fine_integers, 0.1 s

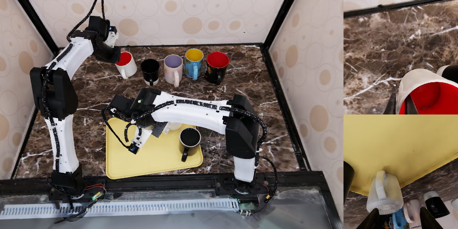R 196 19 138, 38 -5 -92, 50 85 16, 53. L 542 189 123, 47 -21 -86, -25 -96 9, 10. Camera -167 -45 821, 51 -1 -86, -3 -100 -1
19557,1866,13833,7547,26481,849,5346,54189,18910,12295,28648,-3291,7675,1033

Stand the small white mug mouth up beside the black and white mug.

18761,-779,12431,7043,26325,-1518,5396,54627,18446,10125,29550,-3838,7768,0
